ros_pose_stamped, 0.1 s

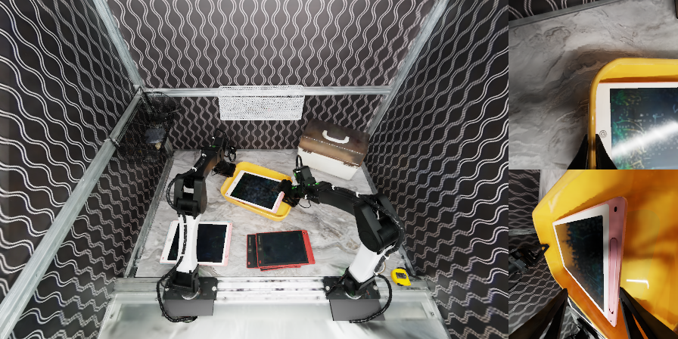R 373 -55 89, 35 58 -73, -36 -64 -68, 71. L 511 184 66, 22 -27 -94, -43 -89 15, 9. Camera -133 59 897, 63 0 -77, 0 -100 -1
right_pose: {position: {x: 0.3732, y: -0.0553, z: 0.0894}, orientation: {x: -0.900, y: 0.239, z: -0.102, w: 0.351}}
right_gripper: {position: 0.0709}
left_pose: {position: {x: 0.5105, y: 0.1845, z: 0.0659}, orientation: {x: 0.961, y: -0.210, z: 0.140, w: 0.110}}
left_gripper: {position: 0.0086}

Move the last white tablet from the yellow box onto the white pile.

right_pose: {position: {x: 0.3897, y: -0.0431, z: 0.1198}, orientation: {x: -0.855, y: 0.252, z: -0.153, w: 0.428}}
right_gripper: {position: 0.0704}
left_pose: {position: {x: 0.5063, y: 0.1775, z: 0.0656}, orientation: {x: 0.961, y: -0.206, z: 0.127, w: 0.136}}
left_gripper: {position: 0.0000}
